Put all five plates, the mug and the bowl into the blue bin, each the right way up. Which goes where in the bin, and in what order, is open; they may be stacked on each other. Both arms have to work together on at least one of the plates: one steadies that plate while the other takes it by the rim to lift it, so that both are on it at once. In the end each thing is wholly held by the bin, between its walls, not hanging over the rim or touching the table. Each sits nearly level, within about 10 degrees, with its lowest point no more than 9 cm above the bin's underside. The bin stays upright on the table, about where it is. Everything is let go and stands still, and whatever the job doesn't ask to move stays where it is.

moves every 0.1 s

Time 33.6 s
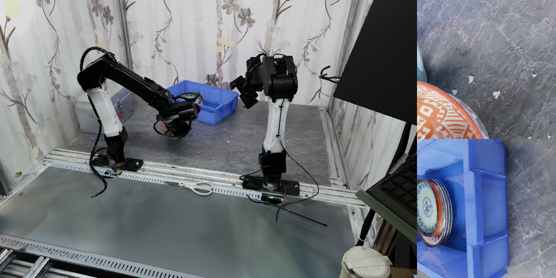C532 R533645576469567567558569457094 L473663526523574563567536434008

R499494505 L504489500501500497493
R500497503 L504491501501500497493
R500498502 L502493501
L501496501
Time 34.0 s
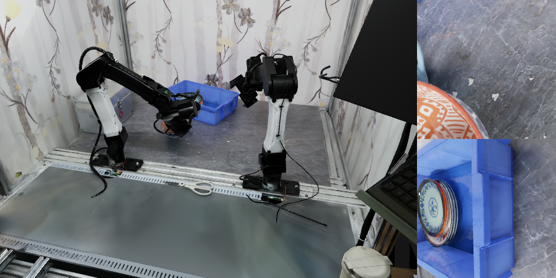C532 R533644577468566568558571459094 L474661525524574563567534434008

L501497501
hold
hold
hold
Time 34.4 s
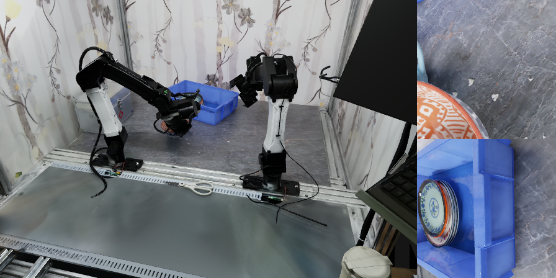C532 R533643577468565568558571459094 L474660525524574563567534434008

hold
R501502500
R501502499
R501503499
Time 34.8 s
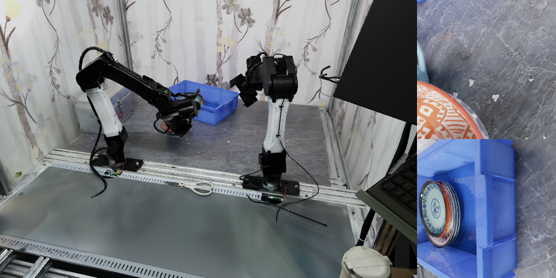C532 R533643578468565569557571459094 L474660526524573564568534435008

R501503499
R500502499
R500503499
R500502499
R500502499
R500502499
R500502499
R501502499
R500502499 L496486501500500503493
R500502499 L492471503500500505493
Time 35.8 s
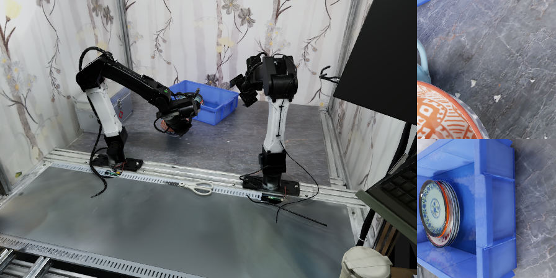C532 R533643578468565568557571459094 L474658526524573564568535435008

L497449513500501504493
L500436524500502504493
L506443545499502503493
L511457558498503504493
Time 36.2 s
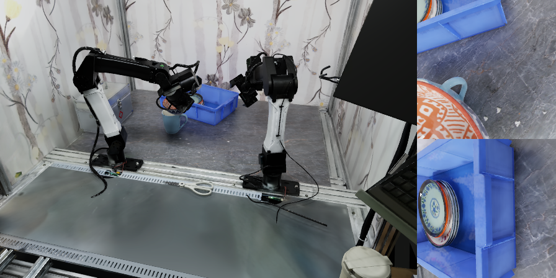C532 R533643577468566568557571459094 L477635537526569567572533439008

L514478568497503505493
L521492571496504505493
L528502573496505503493
L531503575496505500493
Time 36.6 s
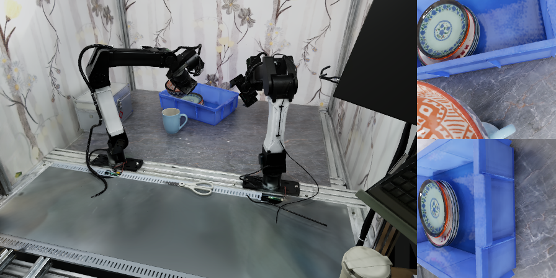C532 R533643577468566568557571459094 L478629562517571568574537444008

L531502577497504497493
L531502579498503495493
L529506580499503494493
L527511581500503494493
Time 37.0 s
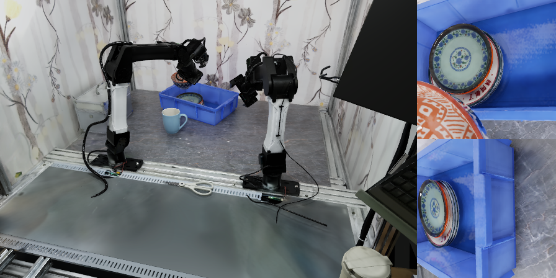C532 R533643577468566568557571459094 L482630589513572568577536447008

L524521581501504494493
L521527581501504494493
L516539576502504493493
L513546572503504493493
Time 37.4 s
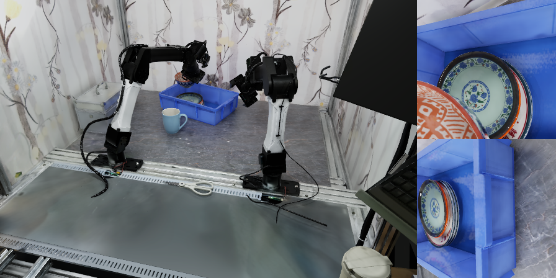C532 R533643577468566568557571459094 L483640614510572568579536450008

L509550557503505493493
L509549548503505493493
L511537530502505493493
L512529517502505493493
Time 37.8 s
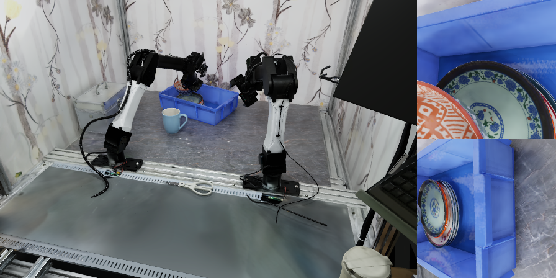C532 R533643577468566568557571459094 L480656626508573568579536451008

L513532505500505495493
L513541499499505497493
L512537498498504497493
L512529499498504497493
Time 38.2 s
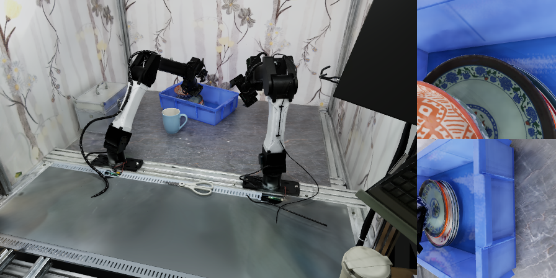C532 R533643577468566568557571459094 L480663626508574567579536450008

L512518501499504496493
L512510502501504495493
L512510502501504495493
L511510502500504496493
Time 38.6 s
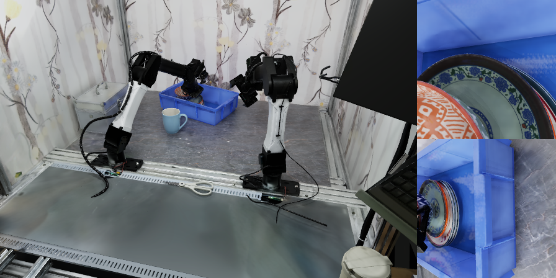C532 R533643577468566568557571459094 L481664626509573567579536450008

L510510501500504496493
L508508500500503497493
L506506500
L503507498
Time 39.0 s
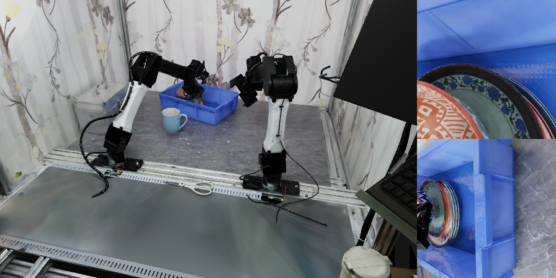C532 R533643577468566568557571459094 L483664627513572568579535449008

L501507497
L500507497
L500507497
L499507497
L499507497
L498507497
L498507497
L499507497
L499506497
L499506497
L499506497
L499506497
L498506497
L499506498
L500487505503499499525
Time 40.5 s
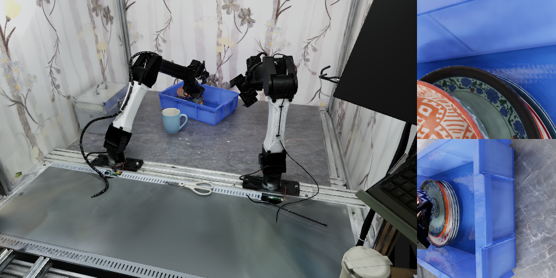C532 R533643577468566568557571459094 L483665627514572569578534448010

L501468512509498497525
L500469512509497498520
L499466511509497498500
L497455503508497498500
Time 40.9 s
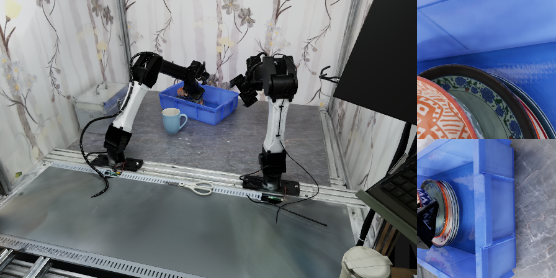C532 R533643577468566568557571459094 L484666627514572568578534448032

L495444495507497498500
L492429482506499498500
L489412473506500497500
L479405458504504494500
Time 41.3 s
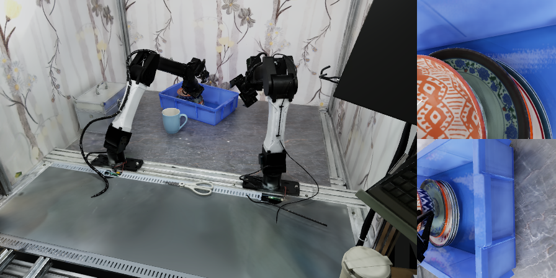C532 R533643577468566568557571459094 L482659620514575565577534445032

L473408447502508491500
L463428438497513489500
L460445436494517488500
L453463439493519487500
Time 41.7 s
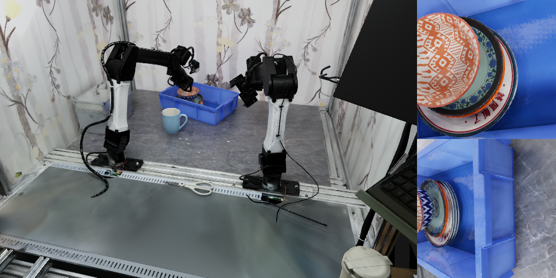C532 R533643577468566568557571459094 L471645599528578556573521435032

L451474439493520485500
L451481437495519485505
L452482436499518485505
L457486438501515487500
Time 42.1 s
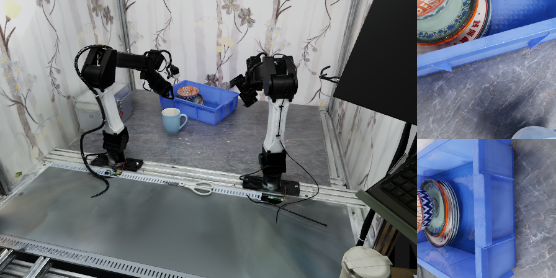C532 R533643577468566568557571459094 L452647579543580541566503425036

L460492441501512490500
L477497459501509493500
L490503474500507495500
L500498489502505497500
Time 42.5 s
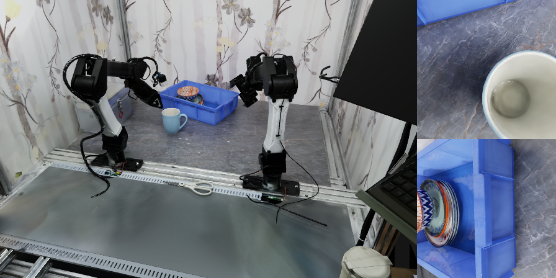C532 R533643577468566568557571459094 L443652565550580533562493422036

L502491496504504498500
L502484502507503498500
L501483504507502498500
L500483504507502498500
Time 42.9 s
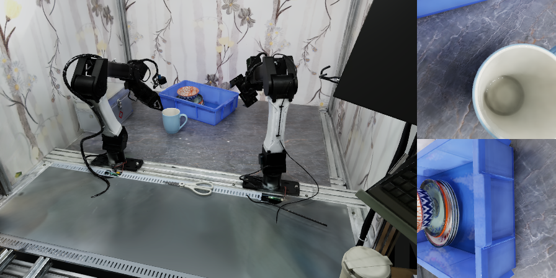C532 R533643577468566568557571459094 L443653564551580531561491421036

L500483504507502499500
L500483504507502499500
L500485504506501499500
L500488504505500499500
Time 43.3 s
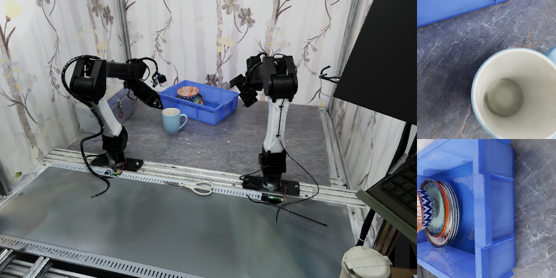C532 R533643577468566568557571459094 L444651564553578533559494420036

L500492504
L500495503
L500496503
L500498502
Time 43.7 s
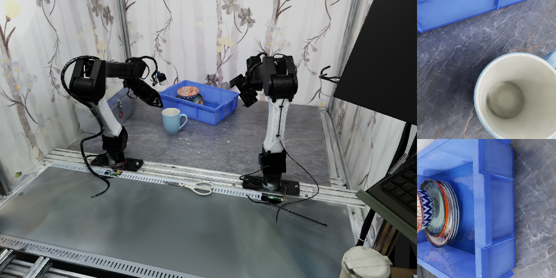C532 R533643577468566568557571459094 L444649565553577535559495420036

L500499502
hold
hold
L508510513502499499500
L517520526504499499500
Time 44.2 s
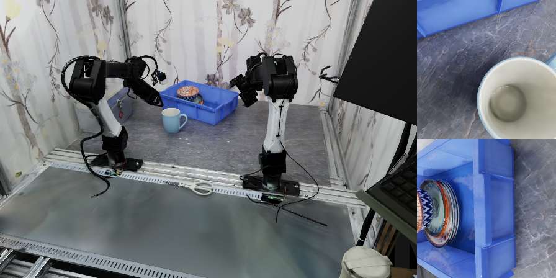C532 R533643577468566568557571459094 L445649567554576537559497420036

L521531527
L521539521499498500500
L517539512497498501500
L515538508496498502500
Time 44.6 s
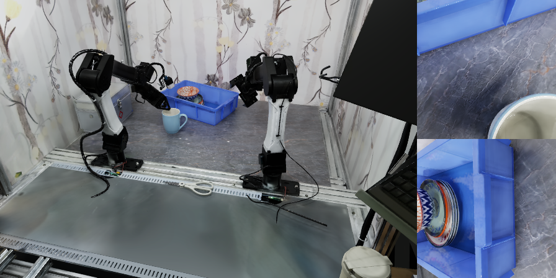C532 R533643577468566568557571459094 L451657573555575536558497419036

L509529504497498502464
L503522500497498502464
L498515498498497502485
L498514496497498502491
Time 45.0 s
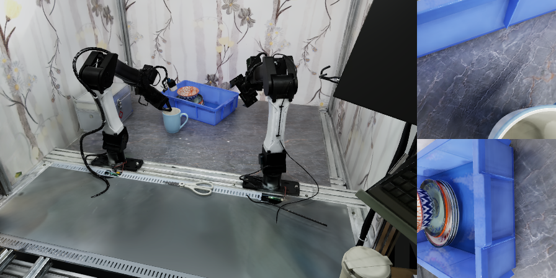C532 R533643577468566568557571459094 L453660575555575536558496419010

L498514496497498502491
L498514496497498502491
L496500495497498502491
L494486493497499503491
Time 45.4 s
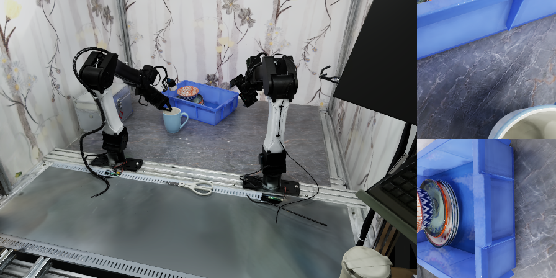C532 R533643577468566568557571459094 L453660575555575537559497419010

L495473493497499503491
L496461493497499502491
L499462497
L502468500503501498491
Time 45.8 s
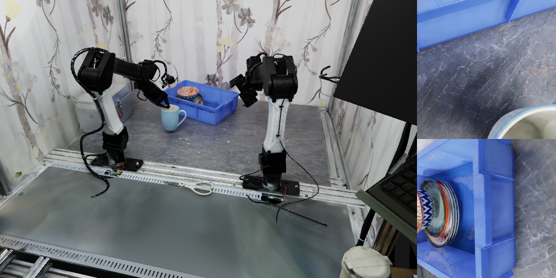C532 R533643577468566568557571459094 L451655574551579534561495421010

L503479499503501498491
L503484499
L504483501503501497492
L505482502504501497492
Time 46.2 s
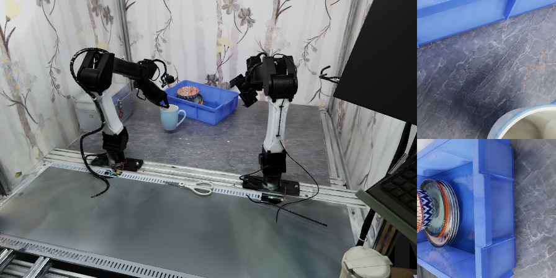C532 R533643577468566568557571459094 L451655573550580533561495421009

L505482503504501497492
L505484503504501497492
L504490502502501497492
L503497500
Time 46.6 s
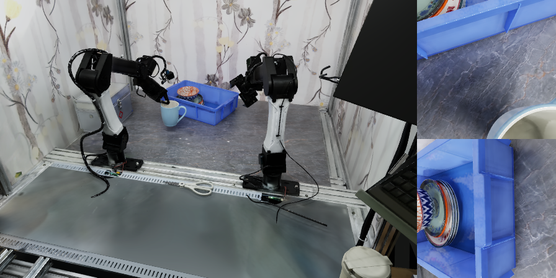C532 R533643577468566568557571459094 L452650574551578536560497420009

L502501499
L502501500
hold
hold
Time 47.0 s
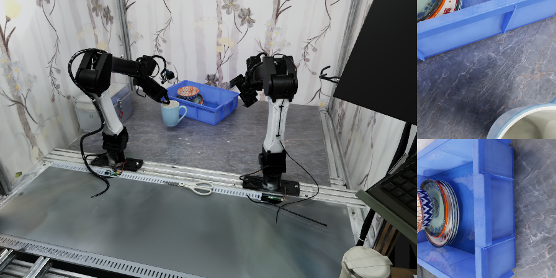C532 R533643577468566568557571459094 L452650573553577536560496420009

hold
hold
hold
hold
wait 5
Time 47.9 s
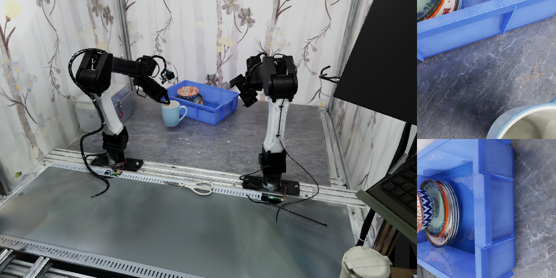C532 R533643577468566568557571459094 L452650573553577535560496420009

hold
hold
L501495501499498502492
L502489501497497502492
L511472512497493503492
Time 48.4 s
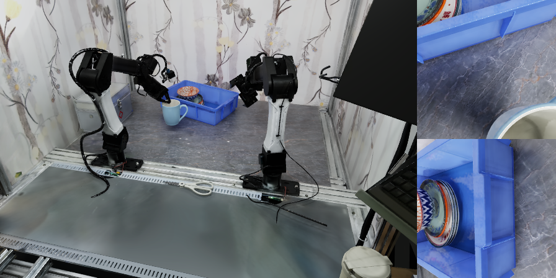C532 R533643577468566568557571459094 L454648574553577535560495421009

L518459521498489503492
L527452532499483504492
L529452538499478504492
L531461545499472504492
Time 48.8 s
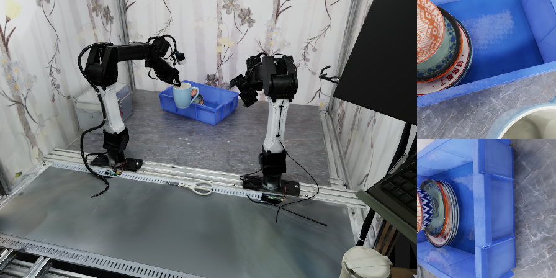C532 R533643577468566568557571459094 L467630586550576542568495427009

L530470550499467504492
L531486554499464503492
L532497557500462503492
L532516555502464502492
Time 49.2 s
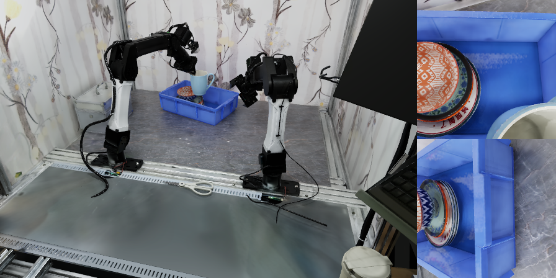C532 R533643577468566568557571459094 L484625603538576553585494448009

L531529551503466502492
L526545540503471502492
L524551535505476501492
L514548524506481501492
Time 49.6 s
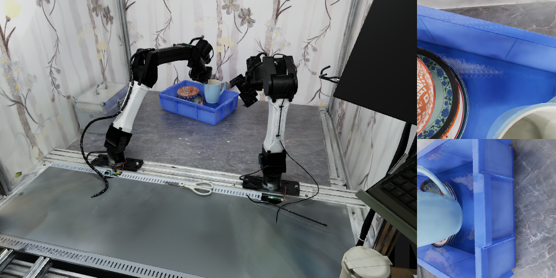C532 R533643577468566568557571459094 L497644613524579557594494468009

L508541519507485501492
L500526513508489501492
L493520509506492503492
L491524506504495503492
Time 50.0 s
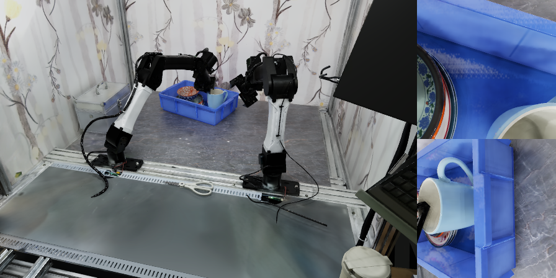C532 R533643577468566568557571459094 L500655614521578558596494474009

L492530504502496503492
L492524504502496503492
L492514505503496503492
L491511503502497504492
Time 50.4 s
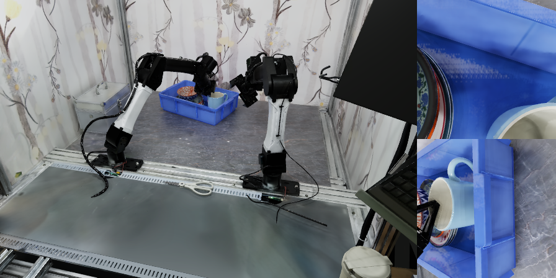C532 R533643577468566568557571459094 L500659615522577559596492474009

L490511502501497505492
L489511501501497506492
L489511501501497506492
L489511501501497506492
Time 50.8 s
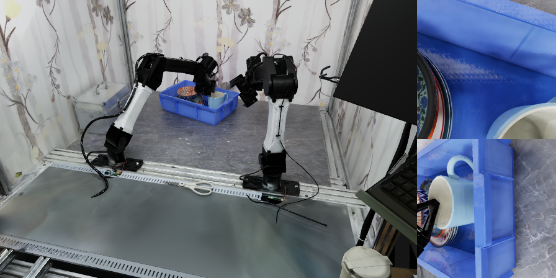C532 R533643577468566568557571459094 L501659615522576561596492474009

L489511500500497506492
L489511498499498506492
L490511497498498506492
L490511497498498505492
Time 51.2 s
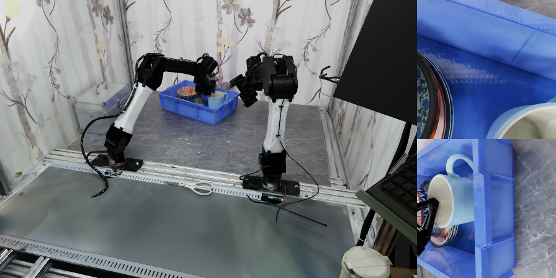C532 R533643577468566568557571459094 L501659616521575562597493475009

L491511497498499505492
L491511497498499505492
L491511496497499505492
L491511496497499505492
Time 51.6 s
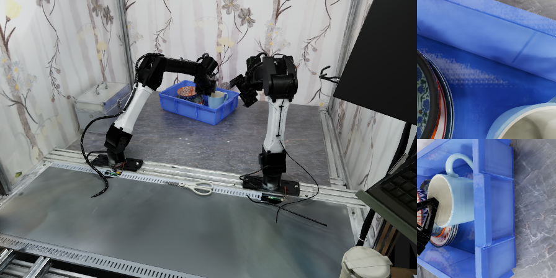C532 R533643577468566568557571459094 L501659616521575563597493476009

L491511496497499505492
L496498496499500502528
L501485497501501499528
L502486496500501498522
L503484496500502497500
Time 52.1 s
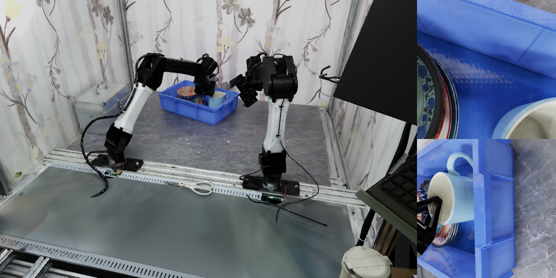C532 R533643577468566568557571459094 L499660616519575563597495477036

L501473490
L499462484
L497454480500502497500
L496446478502502496500
L489447469503502495500
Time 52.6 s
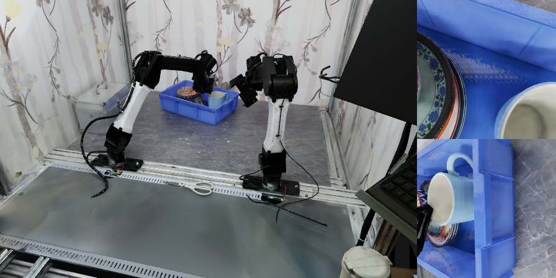C532 R533643577468566568557571459094 L497654612518576562597496477036

L482453459503501495500
L472457448502501495500
L469454444503501493500
L468460443504501493530
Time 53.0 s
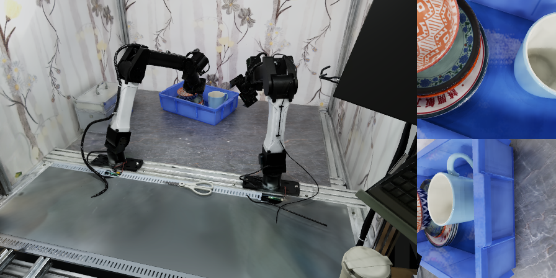C532 R533643577468566568557571459094 L485649595516578560597498477043

L468468445504501493530
L477478455503501493540
L483485465502501494530
L495485482502501494518
